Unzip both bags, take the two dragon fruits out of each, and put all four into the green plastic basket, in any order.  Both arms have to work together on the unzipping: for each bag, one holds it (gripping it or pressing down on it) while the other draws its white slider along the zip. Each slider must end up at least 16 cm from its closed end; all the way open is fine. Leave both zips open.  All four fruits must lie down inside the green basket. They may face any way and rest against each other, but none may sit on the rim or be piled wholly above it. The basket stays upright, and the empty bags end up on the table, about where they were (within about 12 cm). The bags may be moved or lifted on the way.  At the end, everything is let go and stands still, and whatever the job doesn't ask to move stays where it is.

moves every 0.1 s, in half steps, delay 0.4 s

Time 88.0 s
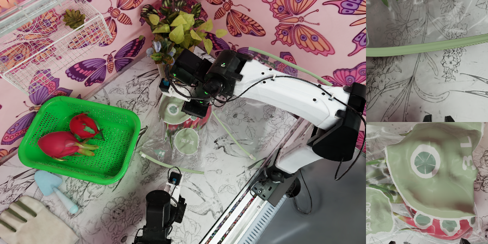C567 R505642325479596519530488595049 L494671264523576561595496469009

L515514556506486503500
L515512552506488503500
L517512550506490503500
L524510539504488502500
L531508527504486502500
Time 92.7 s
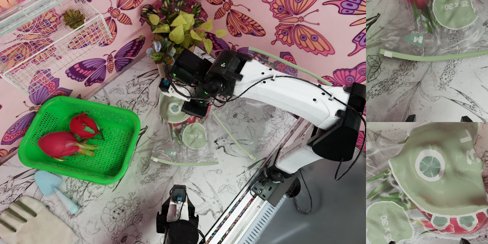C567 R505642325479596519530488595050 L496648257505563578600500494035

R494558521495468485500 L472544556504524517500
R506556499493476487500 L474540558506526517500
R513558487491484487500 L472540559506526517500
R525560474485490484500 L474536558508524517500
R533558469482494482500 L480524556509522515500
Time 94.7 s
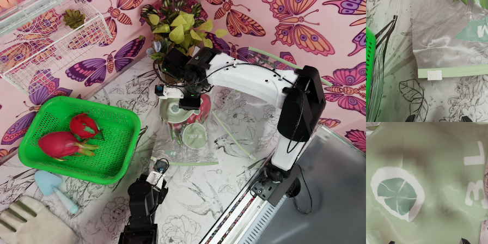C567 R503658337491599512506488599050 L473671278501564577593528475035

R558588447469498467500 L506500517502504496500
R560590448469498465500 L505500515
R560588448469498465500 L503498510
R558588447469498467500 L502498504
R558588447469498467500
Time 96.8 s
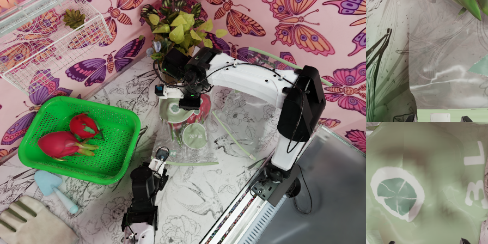C567 R503658337491599512506488599050 L473677289504563578592527473035

R560588448469498465500 L504502500500500500495
R560588448469498465500 L504502500500500500495
R560588448469498465500 L502502500500500500494
R560588448469498465500 L502504498500500500494
R560588448469498465500 L504504498500500500494
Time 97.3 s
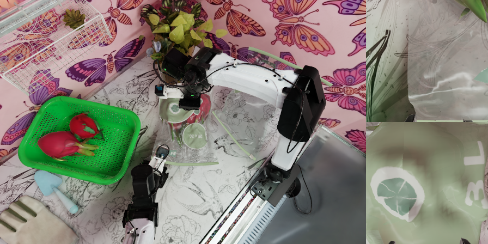C567 R503658337491599512506488599050 L473678290504563578592528473034

R560588448469498465500 L502504498500500500494
R560588448469498465500 L500502498500500500494
R558588447469498465500 L498502498500500500494
R558588447469498465500 L498502498500498500494
R560588448469498465500 L498500498500498500494
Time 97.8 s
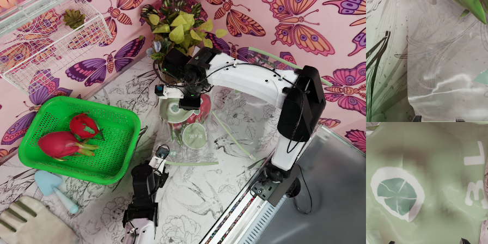C567 R503658337491599512506488599050 L474678291504563578592527473024

R560590448469498465500 L498502498500498500495
R560588448469498465500 L498500498500500500495
R560588448469498465500 L500500498500500500507
R560588448469498465500
R560588448469498465500
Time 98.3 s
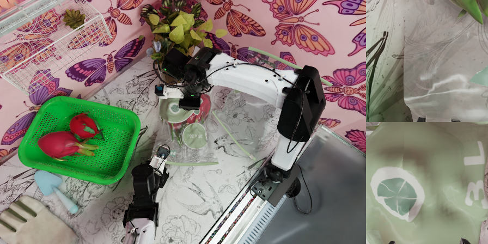C567 R503658337491599512506488599050 L474678291505563578592527473018

R560588448469498465500
R560588448469498465500
R560588448469498465500
R560588448469498465500
R560588448469498465500
R558588447469498465500 L520500498502498502500
R560588448469498465500 L540496498504496504500
R560588448469498465500 L559496496504496504500
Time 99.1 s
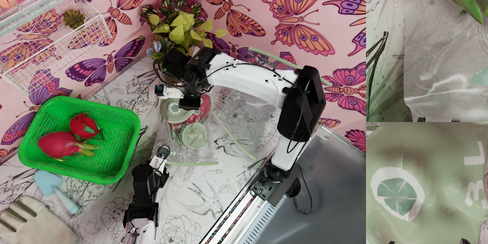C567 R503658337491599512506488599050 L474678291505562578592527473018

R560588448469498465500 L575496493
R558588447469498467500 L583496492
R560588446467498467500 L587498491502502500500
R558588444467498467500 L598498490502508498500
R556586443467500467500 L610498489502514498500
R556586441467500467500 L618498490502518498500
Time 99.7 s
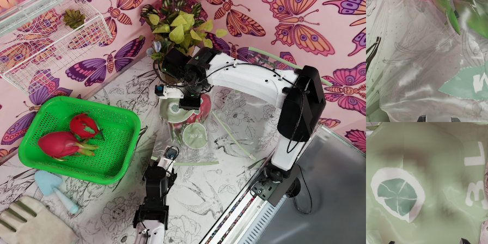C567 R503658338491599513506487599050 L480678290499561580593530478018

R556586441465500466500 L625496492502520496500
R556586441467500469500 L627496495502522496500
R554586443467500469500 L635496495502526496500
R550586447469502469500 L637496498500528496500
R545582450471502471500 L633496499501528494500
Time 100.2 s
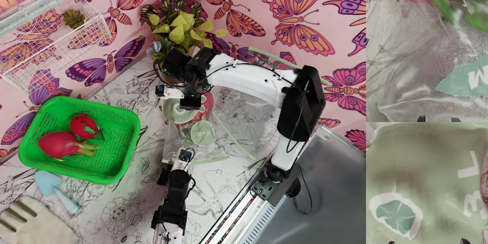C567 R504659338493599513505487599050 L491678288492559580593533485019

R545584450471502471500 L625496500499530494500
R543584450471502473500 L619494500499530492500
R539584452470502475500 L611494499499532492500
R537584451470504475500 L609494499499532492500
R537584451472504475500 L607494499499534490500
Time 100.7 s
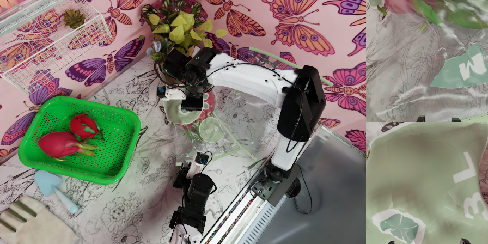C567 R505659337495599511504489599050 L503678287490557582593535487019

R535584451472504475500 L606494501497534490500
R535584453472504477500 L607494499497536490500
R535584453472504477500 L609494499497536490500
R533584453472504477500 L609494499497536490500
R531582453472504477500 L605494498497536490500
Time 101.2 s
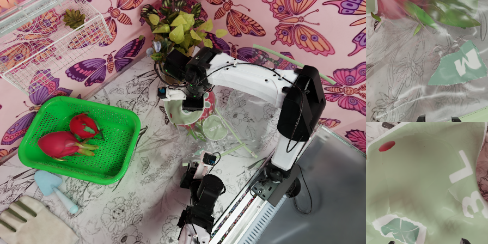C567 R506659336496599511503489599050 L508678287489556582593535488019

R531582453472504479500 L601494498497536490500
R531584453472504477500 L599494498497536490500
R531584453472504477500 L597494498497536490500
R531582455472504479500 L595492497497536490500
R531584455472504479500 L591492497497534490500
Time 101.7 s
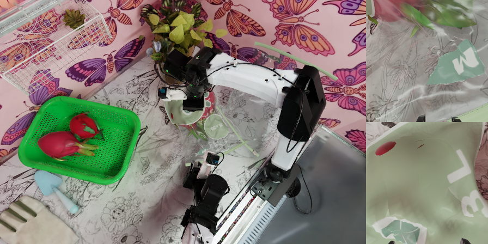C567 R507659336497599511503489599050 L510678287490556582593535488019

R531584453472504479500 L591492497497534490500
R529584455472504479500 L585494496497534490500
R527584454472504479500 L573494497497530490500
R526584456474504479500 L564494498497528492500
R527584454474504479500 L557494498499524492500
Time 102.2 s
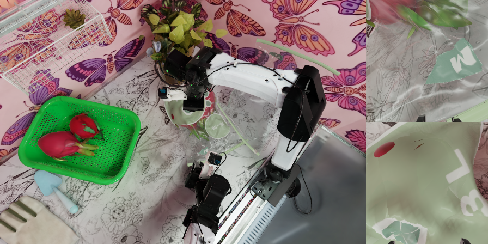C567 R507659336498599510503490599050 L513678287491556582593535486019

R524584456474504481500 L547494497499520492500
R524584458474506481500 L543496496499518492500
R524584460474506481500 L540496498499516492500
R522582458476504481500 L538496498499516492500
R522584458474504481500 L538494498499514492500
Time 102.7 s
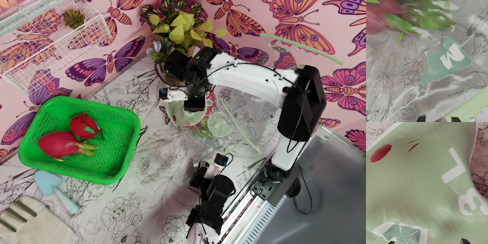C567 R508659336499600510502490600050 L517678287497557582592534480019

R522584458474504481500 L536496498499514492500
R522582460476506481500 L536496498499514492500
R517568468479504486500 L526496497499500494500
R514550477485502488500 L516498498500488496500
R507532487491502493500 L506500499500476498500
R503516494496502498500 L490502499500466500500
R498494498 L464502496500468500500
R496472502500500500500 L440504494500472500500
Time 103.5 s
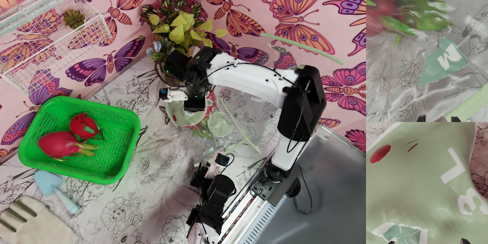C567 R508659335499600509502491600050 L519678287498557582592534479019

R492448501501502506510 L418504494498476502500
R499434492501502508510 L400506492498478502500
R498430480500506518506 L388502491498480502500
R495422471501508528500 L382498492498482502500
R497434472499506526500 L386496495498484502500
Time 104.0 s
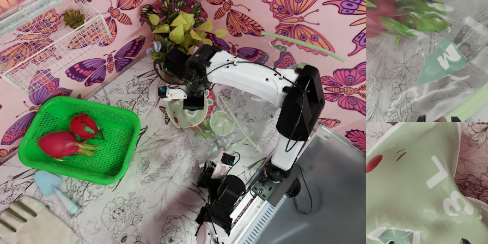C567 R506656337497599510502490599052 L522678287494556583593533484019

R500456478498504518500 L394494495498488502500
R502486480495502508500 L400492496498492502500
R504502484496502502500 L400492496498494502500
R505502486 L402492498498496502500
R505502486 L401492500496498502500
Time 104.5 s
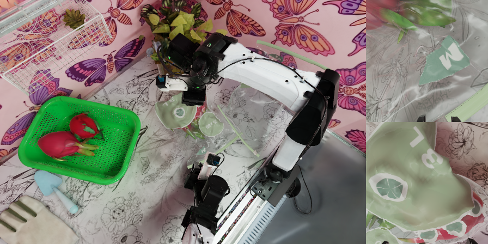C567 R504644336485598514506487599060 L511679286493557582594532486019

R505498488 L403492502496500502500
R503494490 L405492503494502499500
R503492494 L412494499494502499500
R502494496 L422494496494502499500
L432494493494502499500
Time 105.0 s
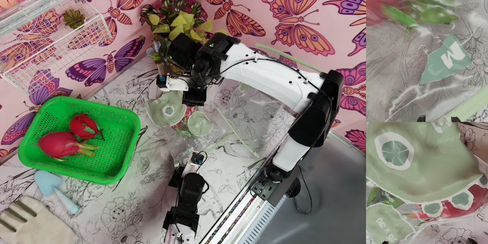C567 R504644335484598513507488599060 L499679288497559581593531482019

L444494492494498501500
L447496491494496501500
L446496493494494501500
L444496492494492501500
L442496494494492501500
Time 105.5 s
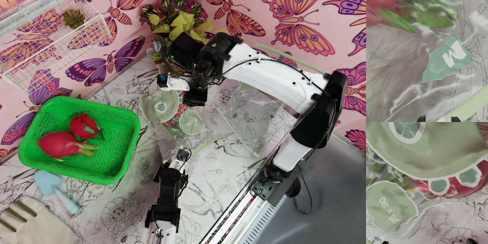C567 R505643335483598513508488599060 L489679290503560580592529474019

L440494494492490499500
L438496496492490499500
L444496494492488499500
L451496491494488501500
L457496492494486501500
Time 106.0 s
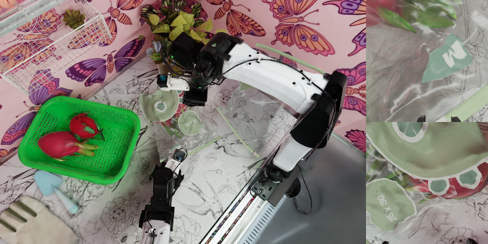C567 R505643335483598513508488599060 L486679290507560579591529470019

L459496490494486501500
L459496492494486501500
L459496490494486501500
L463498492496486502500
L471498493498490500500
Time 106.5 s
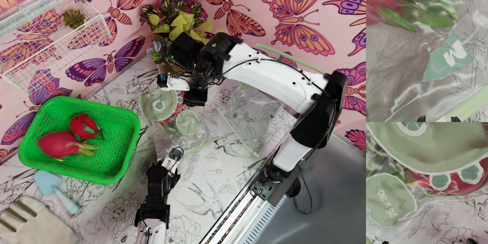C567 R505643335483598513508488599060 L484679291509561579591528468019

L480500496500492500500
L486500499500492500500
L490500499500494500500
L492500499502494500500
L492500499
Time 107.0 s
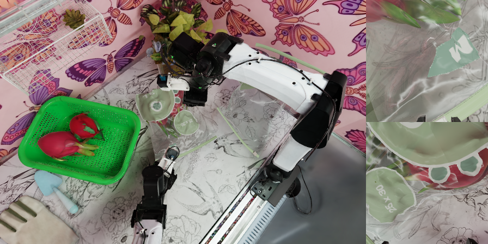C567 R505643335483598513508488599060 L481679290507563577591527470019

L494498501
L496498502
L496498502
L498498502
L498498502
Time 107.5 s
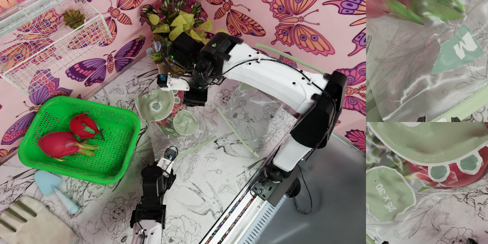C567 R505643335483598513508488599060 L480679289506563577592527471019

L500496504
L500496504
L500496504
L500496504
L502496504
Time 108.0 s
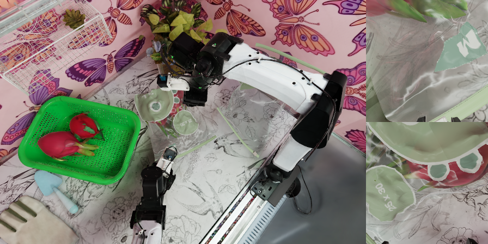C567 R505643335483598513508488599060 L479679289505563577592527473019

L500496504
L502496504
L502496502502510502500
L504496502502518502500
L506496503500526500500
L516498502500532498500
L526498503500538498500
L536498502498544498500
L542500502498548496500
L546502499497550494500
L551506497497550494500
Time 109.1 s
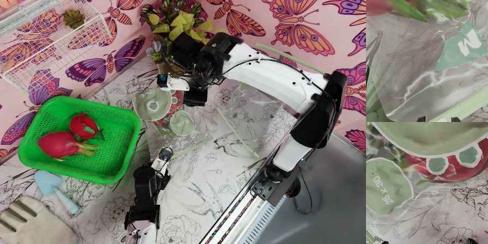C567 R505643335483598513508488599060 L475679289506563578591529470019

L553510495495552493500
L553514493495544491500
L551518491493536491500
L547522489493528491500
L545522488493524491500
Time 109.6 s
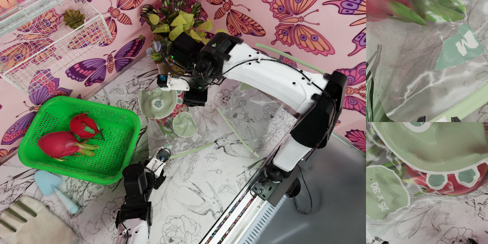C567 R505643335483598513508488599060 L474677290517562577584531457019

L543522490491522489500
L543522490491522489500
L539522488491520491500
L532520485493514491500
L521516486493510493500
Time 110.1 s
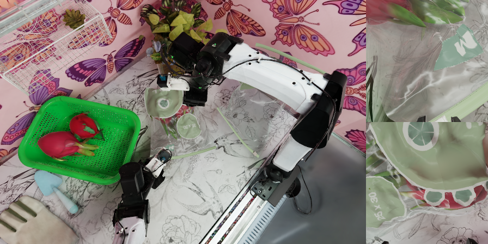C567 R505643335483598513508488599060 L475676291523561576580532450019

L515512489494506495500
L509508493
L504504496
hold
hold
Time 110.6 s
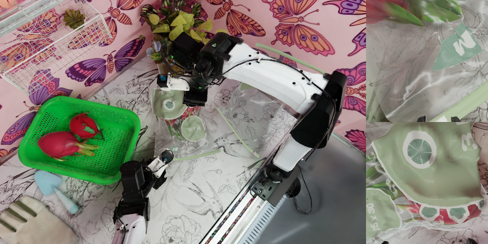C567 R505643335483598513508488599060 L479678290530562572578528444019

hold
hold
hold
hold
R489522513499492486510
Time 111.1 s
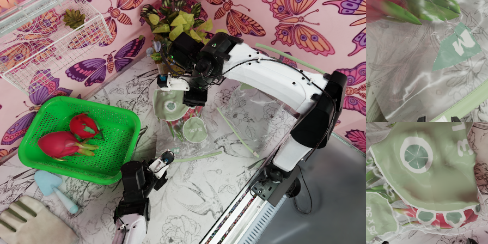C567 R505643335483598513508488599060 L480678289532563571577526442019

R479544528501484472510
R470560539502478460506
R474566540504474456500
R491558527503480466500
R505548515504486476500
R518546502500492484500
R519552492493494485500
R522566482487496485500
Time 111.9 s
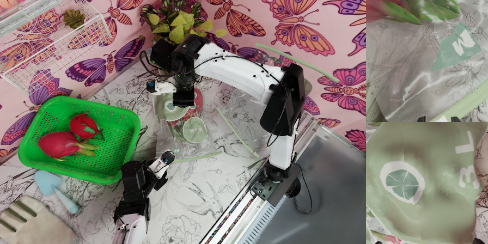C567 R498654340499599512496488599070 L480678289532563571577526442019

R526578477480498480500
R534598465472500475500 L498498502502498502517
R541616456465500470500 L498498502502498502517
R541616456465500470500 L498498502502500500510
R538610458465500472500 L498496502
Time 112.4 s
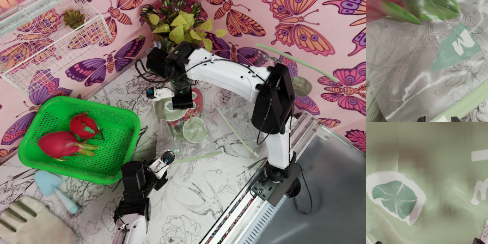C567 R499659341506599514491487599070 L480679289532563571577526442019

R539610456465500472500 L498496502
R539610456465500472500 L493484491502488500500
R539610456465500472500 L490474483502478500500
R539610456465500472500 L486466477502472500500
R539610456465500472500 L491458485504478498500
